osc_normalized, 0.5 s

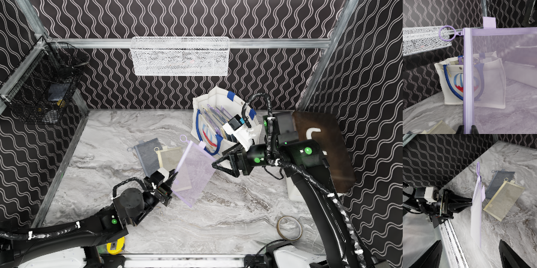R 222 -116 337, 22 83 -52, 77 -47 -43, 69. L 240 35 216, 81 -58 -10, -59 -79 -18, 10. Camera -129 -55 885, 63 0 -78, 0 -100 0

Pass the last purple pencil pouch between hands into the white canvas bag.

[0.089, 0.313, -0.201, -0.002, 0.005, 0.006, 0.37, -0.002, -0.001, 0.002, 0.000, 0.000, 0.000, 1.00]
